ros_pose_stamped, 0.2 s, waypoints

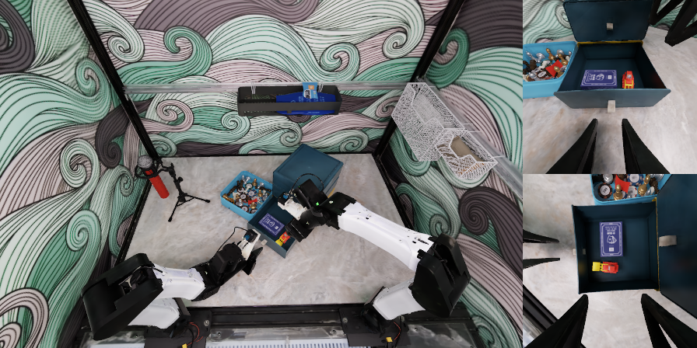R 265 -79 137, 28 29 -91, 73 -68 1, 70. L 222 60 67, 66 -59 -46, -67 -75 -1, 32. Camera -130 38 871, 65 0 -76, -2 -100 -1
right_pose: {position: {x: 0.2649, y: -0.0792, z: 0.1366}, orientation: {x: -0.897, y: -0.390, z: -0.193, w: 0.080}}
right_gripper: {position: 0.0699}
left_pose: {position: {x: 0.2221, y: 0.0597, z: 0.0673}, orientation: {x: 0.797, y: -0.307, z: 0.487, w: 0.182}}
left_gripper: {position: 0.0321}

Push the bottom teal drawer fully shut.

right_pose: {position: {x: 0.2562, y: -0.1017, z: 0.1416}, orientation: {x: -0.892, y: -0.397, z: -0.199, w: 0.084}}
right_gripper: {position: 0.0702}
left_pose: {position: {x: 0.2209, y: 0.0601, z: 0.0645}, orientation: {x: 0.799, y: -0.286, z: 0.498, w: 0.179}}
left_gripper: {position: 0.0318}
